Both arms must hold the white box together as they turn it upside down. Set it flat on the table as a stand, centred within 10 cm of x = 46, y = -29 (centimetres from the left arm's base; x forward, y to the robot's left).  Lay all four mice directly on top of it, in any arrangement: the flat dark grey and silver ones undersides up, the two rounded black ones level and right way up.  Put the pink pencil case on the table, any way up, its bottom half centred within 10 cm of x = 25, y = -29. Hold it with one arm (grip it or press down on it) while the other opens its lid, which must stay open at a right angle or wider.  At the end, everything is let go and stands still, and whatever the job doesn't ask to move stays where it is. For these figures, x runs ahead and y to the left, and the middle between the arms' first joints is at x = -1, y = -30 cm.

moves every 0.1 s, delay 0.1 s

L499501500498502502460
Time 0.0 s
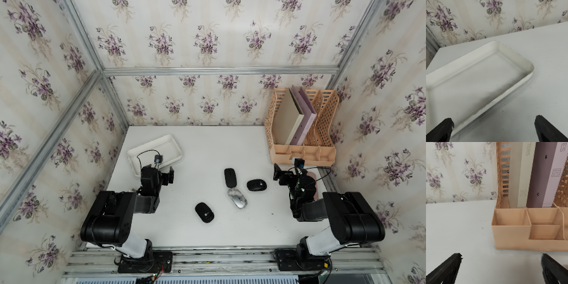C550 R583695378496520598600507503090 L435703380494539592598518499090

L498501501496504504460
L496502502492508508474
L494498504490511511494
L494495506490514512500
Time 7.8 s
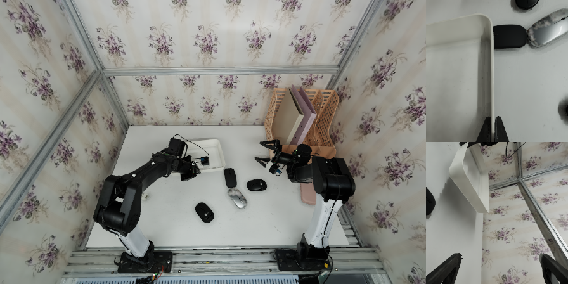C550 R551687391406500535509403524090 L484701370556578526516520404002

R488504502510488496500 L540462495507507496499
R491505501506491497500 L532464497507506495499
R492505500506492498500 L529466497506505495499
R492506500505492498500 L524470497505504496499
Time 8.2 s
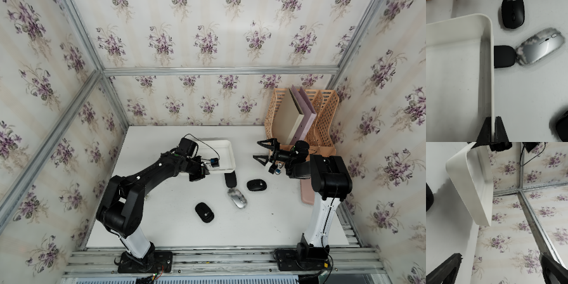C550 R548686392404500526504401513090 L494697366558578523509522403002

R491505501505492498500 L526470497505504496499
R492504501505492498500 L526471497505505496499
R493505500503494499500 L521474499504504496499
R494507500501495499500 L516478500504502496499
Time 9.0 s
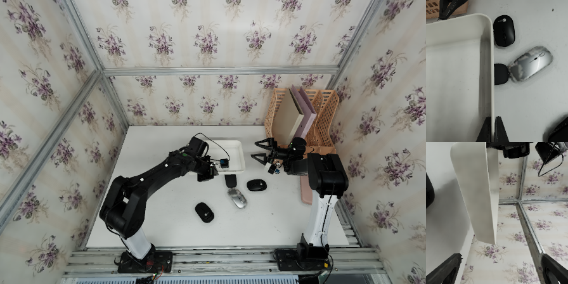C550 R546686392401499517501400502090 L504692363560577521504523403002

R495502501501496499500 L514481502504503496499
R495503501500497500500 L512481503504502496499
R496503500 L509481505504501496499
R497503500 L506482505504501496499
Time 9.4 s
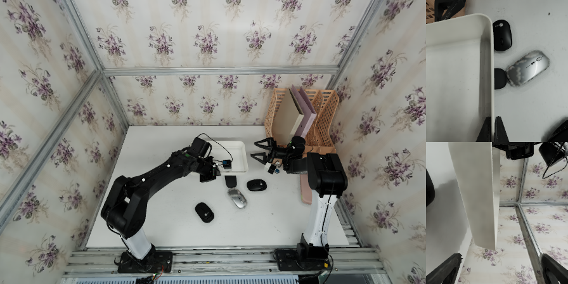C550 R545686392401500514500400499090 L507692362561577520502523403002

R497503500497498500500 L506482506504501496499
R497503501497499500500 L506482506504501496499
R498503501497499500500 L506482505504501496499
R499503501 L505484505503501497499
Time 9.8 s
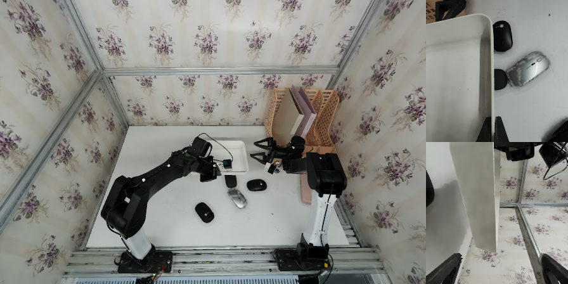C550 R545686392401500513500400499090 L507691363561577520503524403002

R499503501 L503489502502501497499
R500502500 L502493500
L501496498
L502497497
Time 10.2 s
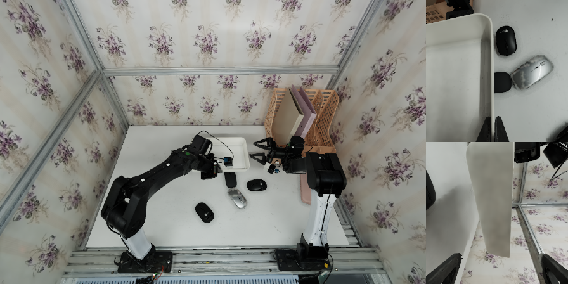C550 R545687392401500513500400501090 L508689364562575522503526403002

L501497498
L501497498
L500497499
L500498499
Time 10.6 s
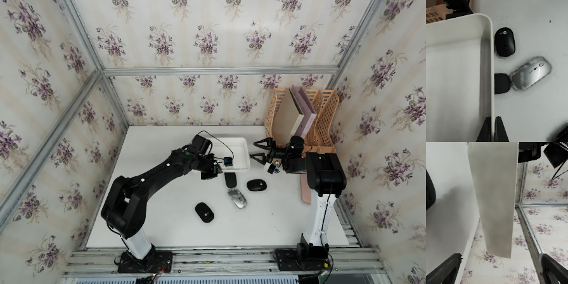C550 R545687392401500513500400501090 L508688363563575521503525403002

L500498499
L500498499
hold
hold
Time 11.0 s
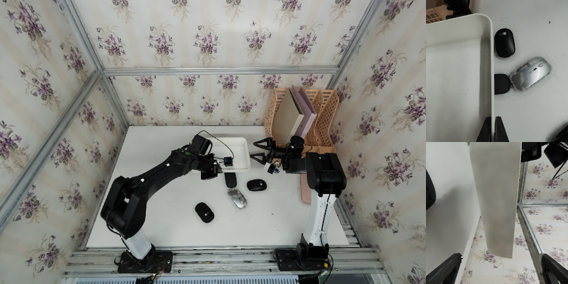C550 R545687392401500513500400501090 L508688363563575521502525403002

hold
hold
L499502500
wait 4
R494500497500498500500
R489500495500497500500
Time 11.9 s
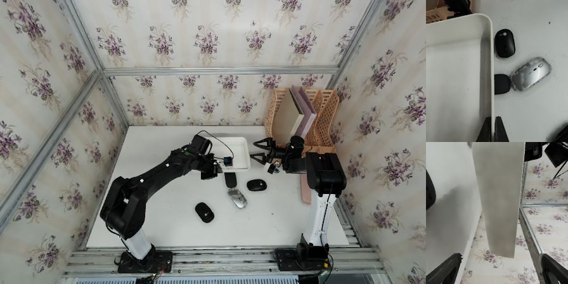C550 R545687392401500513500400501090 L508688363563574521503525403002

R479500491500494500500
R472500487500492500500
R471500486500492500500
R472500487500492500500
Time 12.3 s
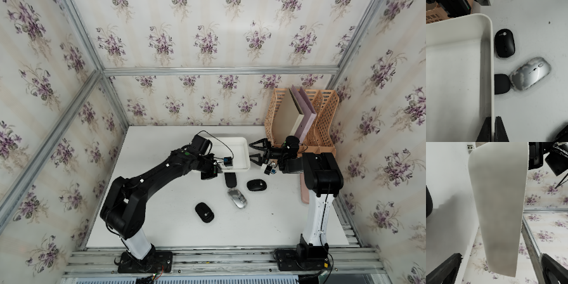C550 R538687390400500506500400501090 L508688363563574521503525403002

R479500490500494500500
R484500493500496500500
R491500496500498500460
R496500499500499500460
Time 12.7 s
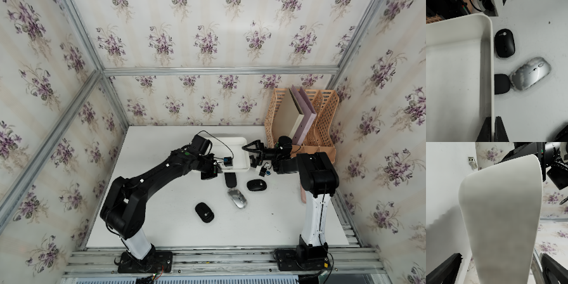C550 R531687386400500499500400501080 L508688363563574521503525403002

R499500501500500500460
R500500501500500500477
R499499501500500500486
R499500501499500500486
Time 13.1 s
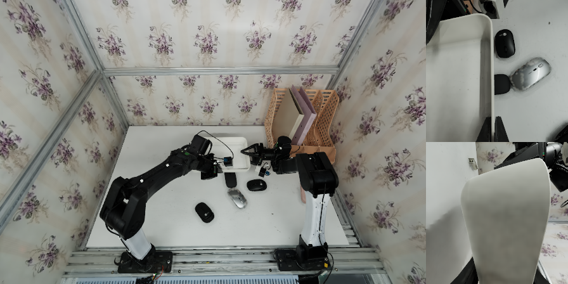C550 R530687386400500499500400500042 L508687363564574521502526403002

R499500501499500500486
L500501500500500501540
L500501500500500501540
R500499501499500500488 L499503499499500501540
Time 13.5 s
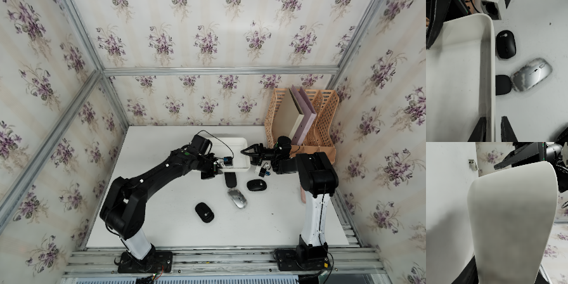C550 R530687385400500498500400501041 L509687364564574522503527404028

R500499502500501500487 L498503499499500502540
R500499502501501500487 L498503499499500502540
L499503498499500502523
L498503499498500501507
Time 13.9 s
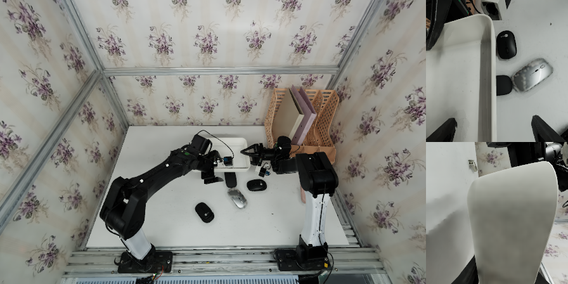C550 R530687385400500498500400502041 L509687364564573522502527404085

L498503499
L499502499
hold
hold
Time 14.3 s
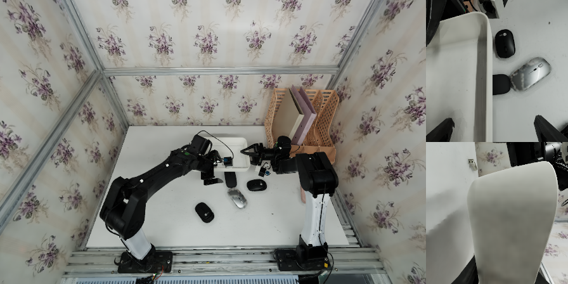C550 R530687386400500498500400502041 L508687363563574521502526403089

L493493499
L486484497
L479473493502500498500
L473461490504501495500
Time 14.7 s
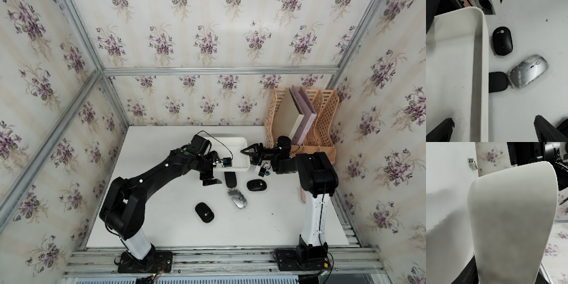C550 R530687386400500499500400501041 L506687362562576520502524403089

L473457488505502493500
L474461484507504491500
L474467483507506490500
L474471481507507489500
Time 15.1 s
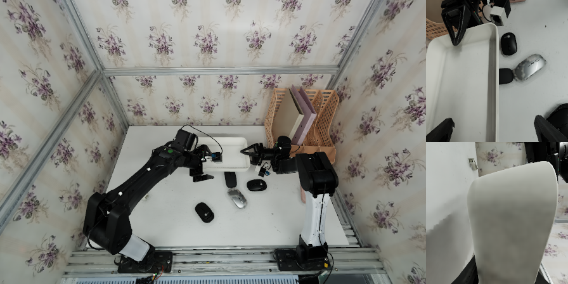C550 R530687386400500499500400501041 L497673361567569527504533406089

L473473482509508487500
L473473483512510486500
L481480485510509488500
L482480489514511487500
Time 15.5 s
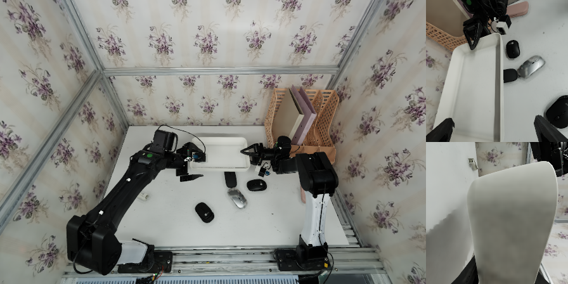C550 R530687386400500499500400501041 L487663358575558532505543410089

L481481491517512487500
L476483497520512486500
L477483500524513486500
L482488503526514487500
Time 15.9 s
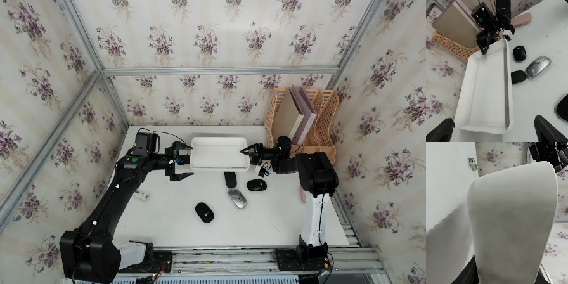C550 R530687386400500499500400501041 L478658357582544536506556417089

L484493506527514488500
L486499510527514489500
L486505515527513490500
L488510517525512492500
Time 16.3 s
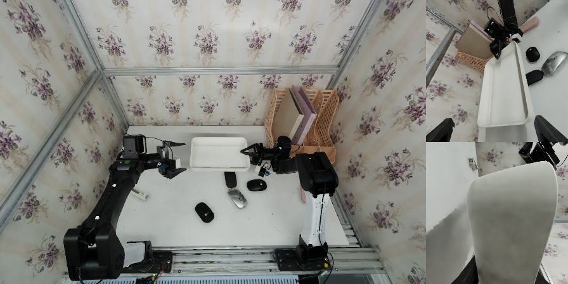C550 R530687386400500499500400501041 L471657361589527537505574433089

L489511517525511494500
L491511516524510495500
L492513516522509496500
L493516515519508497500
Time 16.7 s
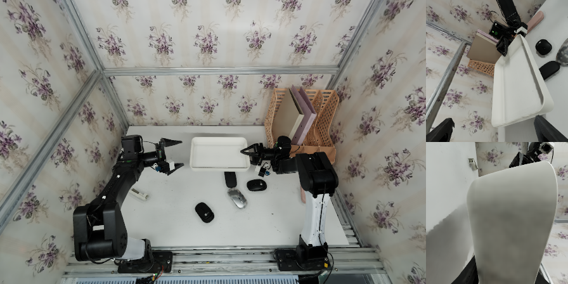C550 R530687386400500499500400501041 L467661368593515534504586450089

L493517516518507497500
L493520516517506498500
L493523517517506498500
L493527521517506499500
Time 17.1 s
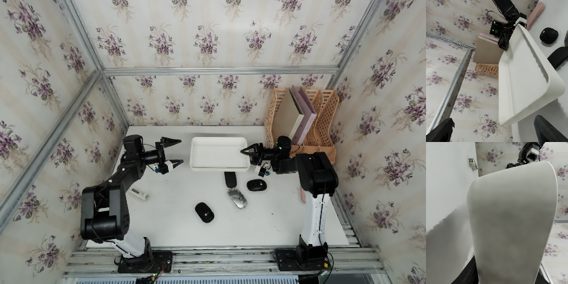C550 R530687386400500499500400501041 L465667375595508530503594465089

L493530524518506499500
L495521517514505500500
L498517518516506500500
L502516520518507501500
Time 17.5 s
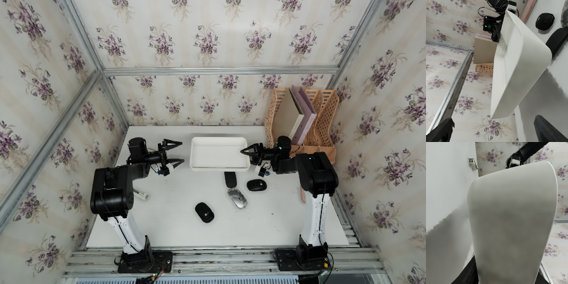C550 R530687386400500499500400501041 L464677382596503527503597477089

L504523523518507501500
L518528515513509501500
L528522506511512500500
L529513500509511500500
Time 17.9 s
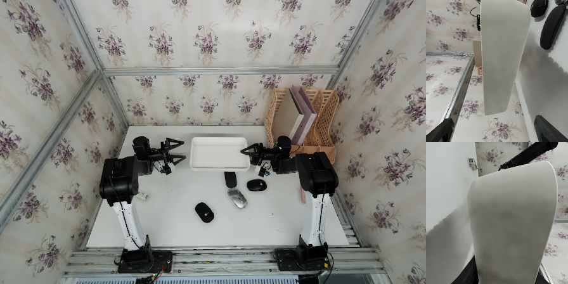C550 R530687386400500499500400501041 L466684389598501521501600492089

L526508496506509500500
L520506492502507500500
L517505492499506500500
L515506493498505500500
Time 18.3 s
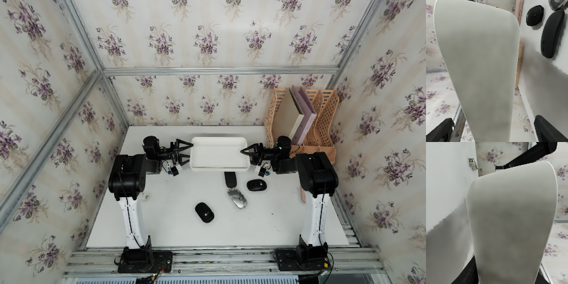C550 R530687386400500499500400501041 L475686388599500510500600501089

L511506495498504500500
L510506495497503500500
L508506496497503500500
L508506496496503500500
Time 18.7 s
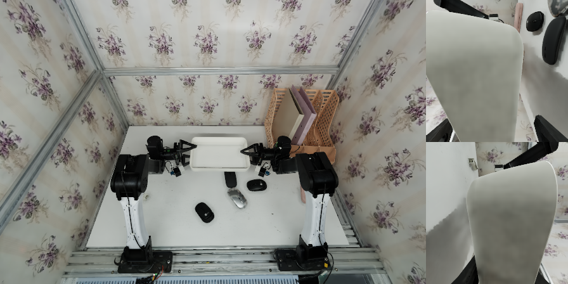C550 R530687386400500499500400501041 L479686386600500507500600502089

L508506495496503500500
L509506495497503500500
L506506496497502500500
L503506498497502500500
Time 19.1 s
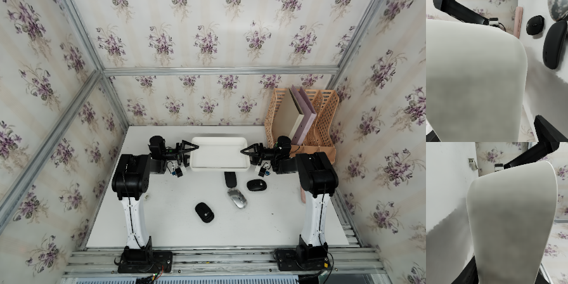C550 R530687386400500499500400501041 L482686385600500504500600502089

L501506499497501500500
L500506499497501500460
L500506499496501500460
L500506499496500500460
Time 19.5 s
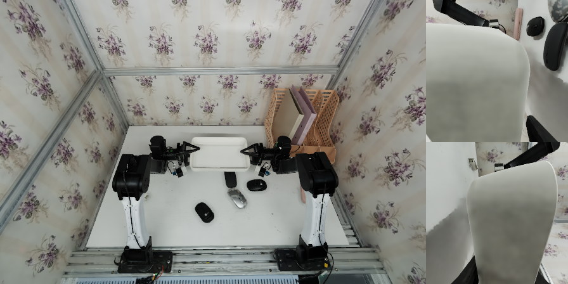C550 R530687386400500499500400501041 L482686385600500503500600502061

L500506499496500500478
L500506499497500500486
L500505499498501500487
L500505498499501500487
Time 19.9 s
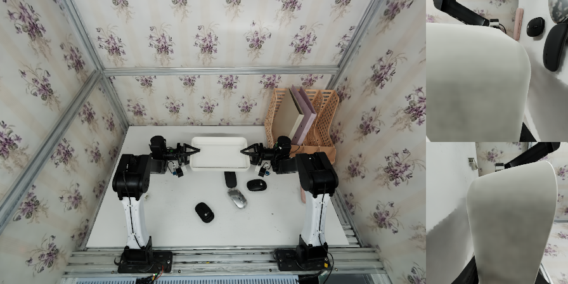C550 R530687386400500499500400501041 L482686385600500504500600500042

L500504498
L500504498
L500504498
L500504498
L500503498
L500503498
L500503498
L500503498
R500499500492500500490 L500503498491501500490
R500499500484500500490 L500503498483501499490
